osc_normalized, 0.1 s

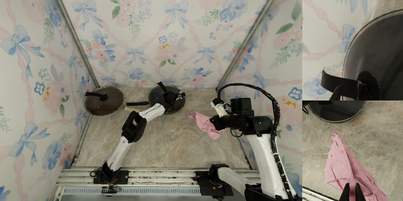R 232 -264 289, 53 19 -82, 34 -94 0, 9. L 542 -68 156, 90 -12 -41, -43 -30 -85, 30. Camera -118 78 882, 63 -1 -77, 1 -100 1

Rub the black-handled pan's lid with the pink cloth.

[0.000, 0.000, 0.000, 0.000, 0.000, 0.000, 1.00, -0.009, 0.001, 0.007, 0.003, -0.007, 0.000, 0.05]
